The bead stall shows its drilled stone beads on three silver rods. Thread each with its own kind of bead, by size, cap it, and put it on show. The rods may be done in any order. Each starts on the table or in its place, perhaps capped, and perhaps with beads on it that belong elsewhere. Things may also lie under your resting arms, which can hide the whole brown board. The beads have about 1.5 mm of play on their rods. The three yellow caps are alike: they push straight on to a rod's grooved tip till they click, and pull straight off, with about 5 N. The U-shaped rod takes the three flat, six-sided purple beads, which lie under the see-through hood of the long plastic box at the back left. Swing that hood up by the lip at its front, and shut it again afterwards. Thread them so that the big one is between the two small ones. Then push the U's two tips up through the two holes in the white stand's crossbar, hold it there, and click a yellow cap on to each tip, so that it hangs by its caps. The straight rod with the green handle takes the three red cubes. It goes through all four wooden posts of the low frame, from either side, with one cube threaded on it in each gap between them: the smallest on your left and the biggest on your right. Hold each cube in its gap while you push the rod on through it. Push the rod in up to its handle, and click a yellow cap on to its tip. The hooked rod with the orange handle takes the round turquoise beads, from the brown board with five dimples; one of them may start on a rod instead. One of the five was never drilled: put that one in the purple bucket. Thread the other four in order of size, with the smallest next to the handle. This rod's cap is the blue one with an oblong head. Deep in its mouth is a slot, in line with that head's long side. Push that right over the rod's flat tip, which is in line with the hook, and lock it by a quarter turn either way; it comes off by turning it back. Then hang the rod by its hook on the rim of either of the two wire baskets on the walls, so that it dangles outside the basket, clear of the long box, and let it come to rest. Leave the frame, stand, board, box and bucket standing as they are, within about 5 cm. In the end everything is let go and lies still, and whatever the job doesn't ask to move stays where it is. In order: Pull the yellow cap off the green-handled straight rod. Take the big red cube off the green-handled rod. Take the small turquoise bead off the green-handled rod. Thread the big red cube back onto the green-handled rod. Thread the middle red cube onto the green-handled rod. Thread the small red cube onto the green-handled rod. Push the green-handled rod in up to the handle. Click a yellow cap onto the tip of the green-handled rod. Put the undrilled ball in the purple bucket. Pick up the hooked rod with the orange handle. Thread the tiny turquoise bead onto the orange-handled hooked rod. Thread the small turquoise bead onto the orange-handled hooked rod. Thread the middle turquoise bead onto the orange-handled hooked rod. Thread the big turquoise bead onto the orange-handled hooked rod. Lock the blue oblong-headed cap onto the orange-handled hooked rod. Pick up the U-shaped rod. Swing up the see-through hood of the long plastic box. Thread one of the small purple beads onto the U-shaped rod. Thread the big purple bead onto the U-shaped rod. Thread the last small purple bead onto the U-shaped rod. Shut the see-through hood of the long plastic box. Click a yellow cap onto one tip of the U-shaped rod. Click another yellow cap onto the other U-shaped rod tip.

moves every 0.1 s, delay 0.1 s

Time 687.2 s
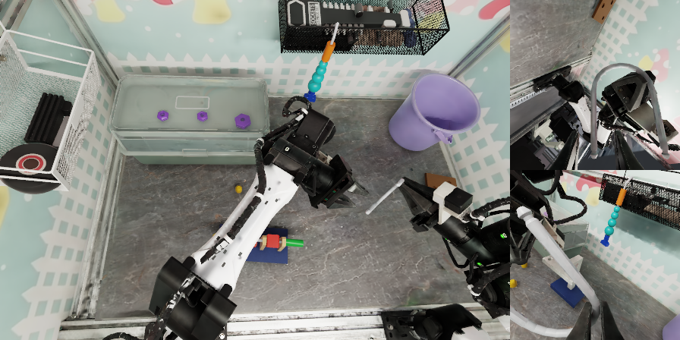C566 R590622299440510580574468559007 L566625288587540472549425545029

hold
R500502500
R500503500
R500502500
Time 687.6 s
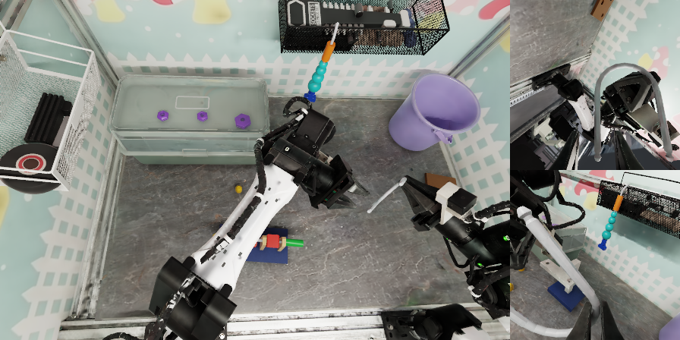C566 R590620299441508580574467558007 L566625288587539471548425545029

R500502500
R500502500
R500502500
R500502500
R500502500
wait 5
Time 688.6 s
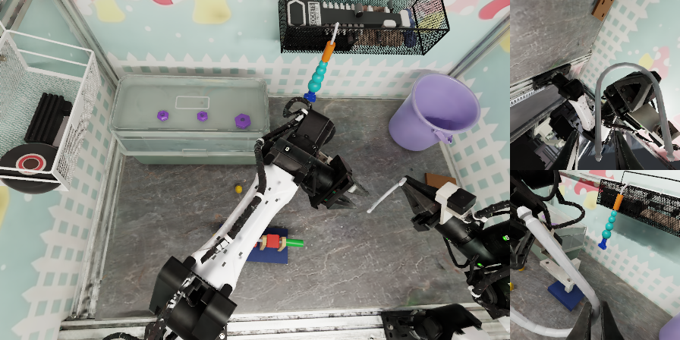C566 R590621299441508580575467558007 L566625287587539471549425545029

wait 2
L507503498500499501500
L513505496
L517507495
L516507498499497501500
L510505503500497500500
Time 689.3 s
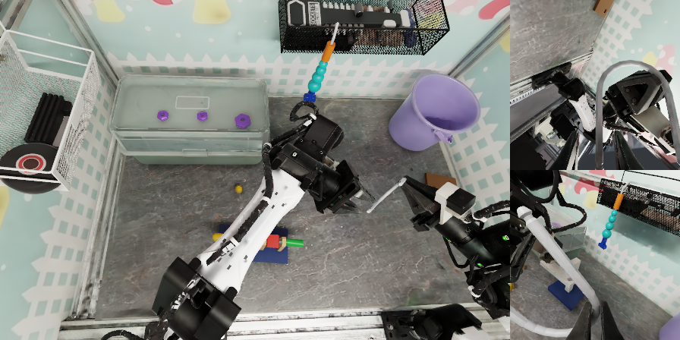C566 R590621299441509580574467558007 L570626285587539469550426545029

L509504505500496500500
L508503504501497500500
L509504503
L510504502
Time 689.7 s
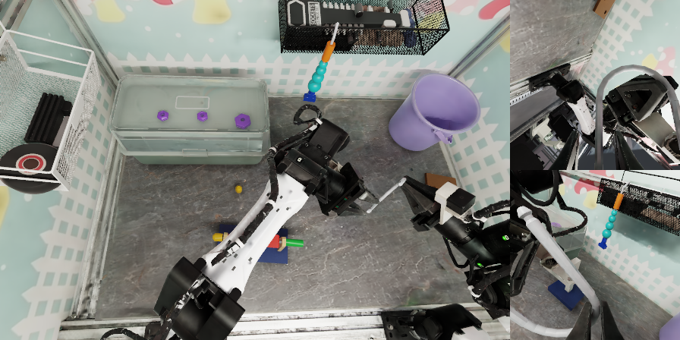C566 R590621299441509580574467558007 L572627284587539470549426546029

L510505502
L509505503
L506504503500497501500
L503503504500497500500
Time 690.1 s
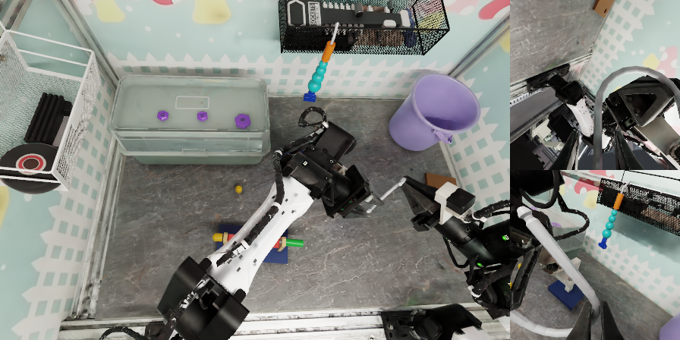C566 R590621299441509580574467558007 L575628283587539470550426546029

L501502505
L501502505
L501499505
L501499505
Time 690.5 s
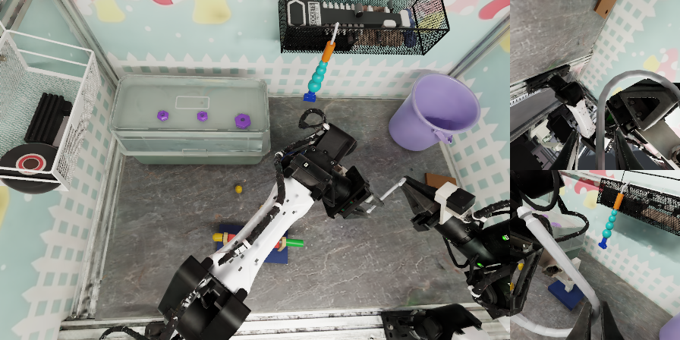C566 R590621299441509580574467558007 L575629283587540470549427547029

L500499504
L500499502
hold
hold
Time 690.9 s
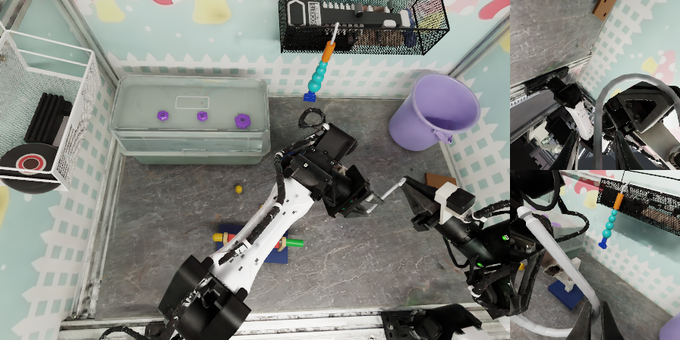C566 R590621299441509580574467558007 L576629284587540471549426547029

L499498500
L499497499
L499498499
L499498499
L499498499
L500498499
L500497499
L500497499
L499498500
L499498500
L499498500
L500498499
L500498499
L500498499
L500497499
L500498499500500500471
L499498500500500500471
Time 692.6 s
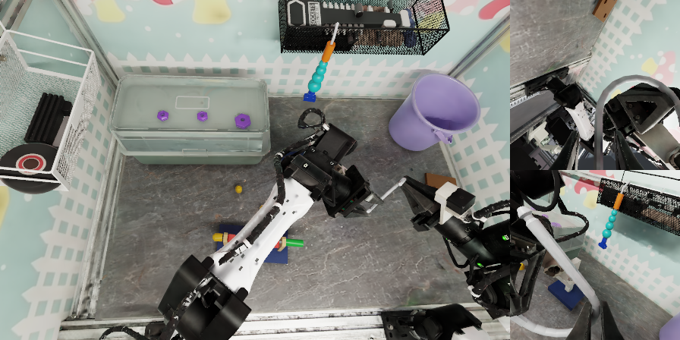C566 R590621299441509580574467558007 L576630284587540472549427547020

L499498500500500500490
L499499500500500500494
L500498499500500500494
L500499499500500500494
R500499500500500500525
R500499500500500500525
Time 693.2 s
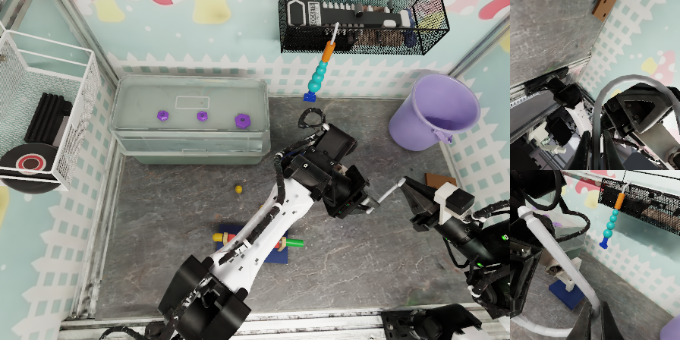C566 R590621299441509580574467559010 L576629284587540472549426547007

R500499500500500500520
hold
hold
hold
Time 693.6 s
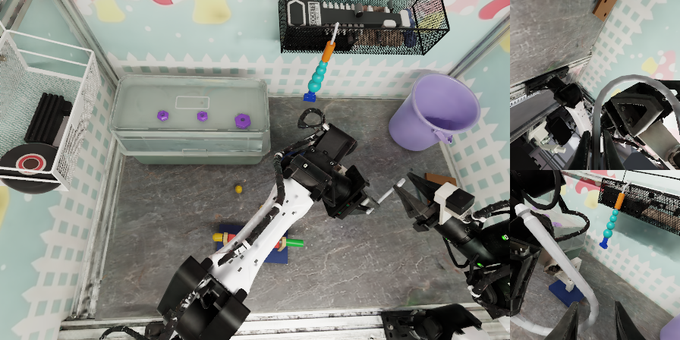C566 R590621299441509580574467559032 L576629284587540471549427547007

hold
R506498493
R512498486
R515498479
R514502476
R505512481494496501500 L486497498500498505494
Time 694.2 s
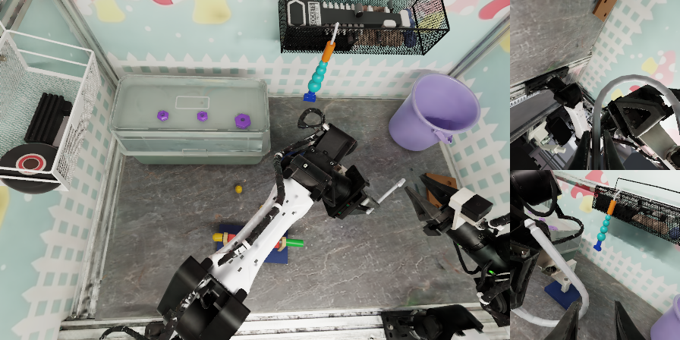C566 R594617296443505582576465555032 L576629284587540472549427547007

R499519486489495502500 L471494496499496511494
R495521492488495502500 L468494494498496512494
R483525496487495504500 L463498495498496513494
R471525498486495506500 L462506494497496515494
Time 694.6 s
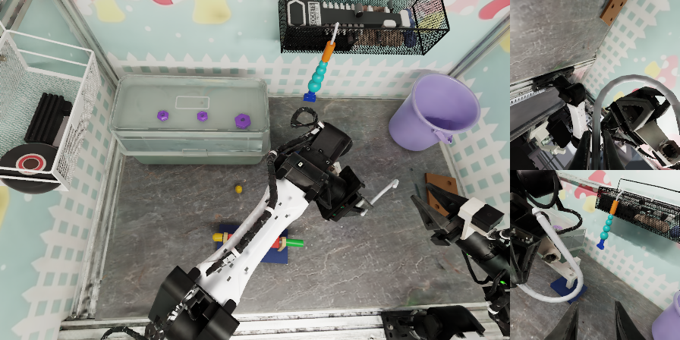C566 R595617292441506581575466557032 L571628283585545474552430549007

R463527500486495506500 L462514492496496516494
R464531502486499506500 L460521492495496517494
R468530504488502506500 L458526490495496518494
R473524503490504506500 L460530490494496517494
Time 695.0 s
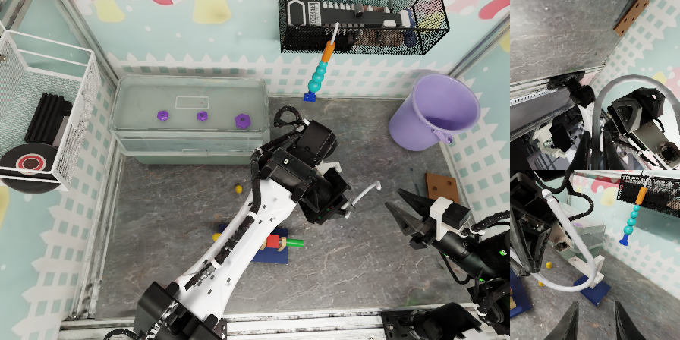C566 R582625290433515573570478568032 L559628282580556478558437552007

R476520503492504506500 L463534490494497516494
R479516502493504507500 L468533491495497514494
R481516501493504506500 L472531492495498513494
R485513500494503506500 L477526493496498511494
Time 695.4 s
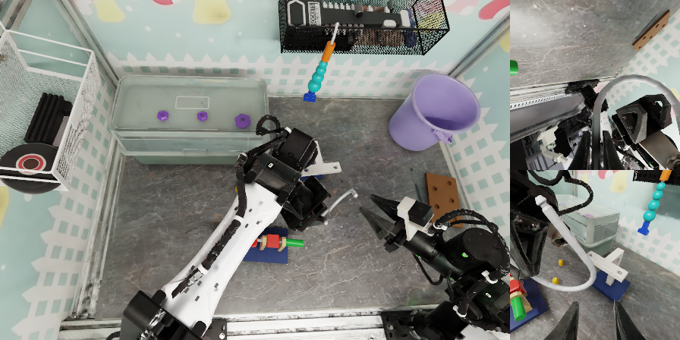C566 R572633289432520570570488571032 L550636280573565479563447556007

R489509501496503505500 L481520494497499508494
R492509501496503505500 L486514495497499506494
R492508501496502504500 L490509496497500504494
R492508500496501504500 L493507496497500503494
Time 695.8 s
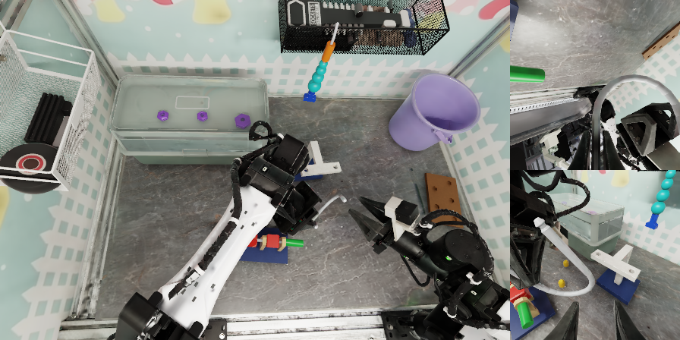C566 R567635289432521570571494570032 L546641279570569480565451558007

R493508500497500503500 L493506496497500503494
R493508499497500503500 L493506496496500503494
R493508499497500503500 L494506496496500503494
R493509498497500503500 L495506496497500503494
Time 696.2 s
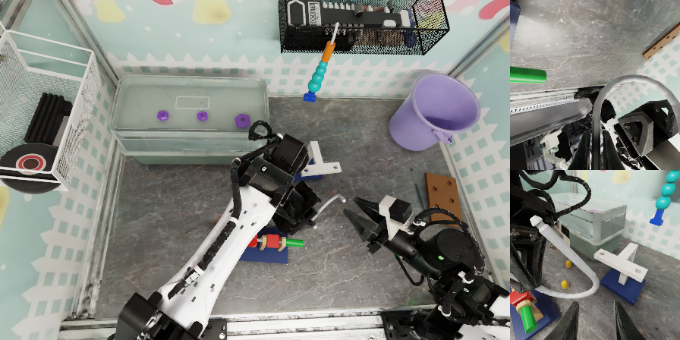C566 R565637289432522570571497570032 L545641279569569480566451558007

R496507499497500502500 L496505497497500502494
R498506499 L498504498
R500504499 L499503499
R500504499 L500502500
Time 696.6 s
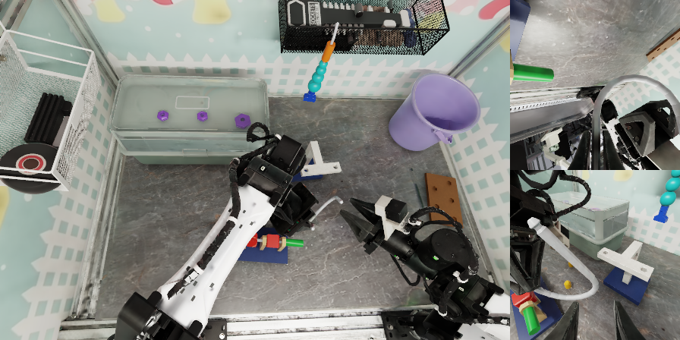C566 R564638289431522569571499571032 L544642278568570478567454559007

R500504499 L501502500
R500504499 L501502500
R500504499 L501502500
R500504499 L501502500
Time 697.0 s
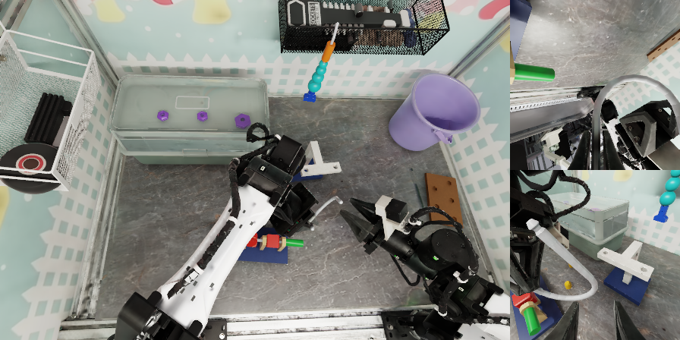C566 R564638289431522569571500570032 L544642278568570478567454559007

R500502499
hold
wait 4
R494502506
R489503511
